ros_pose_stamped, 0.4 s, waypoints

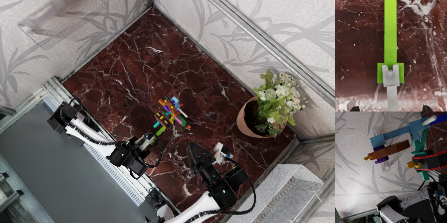R 269 -182 356, 19 97 -14, -27 -9 -96, 46. L 146 -27 103, 50 -1 -87, 1 -100 2, 57. Camera 179 -152 1166, 15 15 -98, 71 -70 0
right_pose: {position: {x: 0.2689, y: -0.1824, z: 0.3561}, orientation: {x: -0.738, y: 0.163, z: 0.019, w: 0.655}}
right_gripper: {position: 0.0461}
left_pose: {position: {x: 0.1460, y: -0.0268, z: 0.1030}, orientation: {x: 0.966, y: 0.009, z: 0.258, w: 0.010}}
left_gripper: {position: 0.0572}

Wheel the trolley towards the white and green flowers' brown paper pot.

right_pose: {position: {x: 0.2689, y: -0.1823, z: 0.3561}, orientation: {x: -0.737, y: 0.164, z: 0.020, w: 0.655}}
right_gripper: {position: 0.0457}
left_pose: {position: {x: 0.1725, y: -0.0258, z: 0.0559}, orientation: {x: 0.967, y: 0.007, z: 0.255, w: 0.006}}
left_gripper: {position: 0.0576}
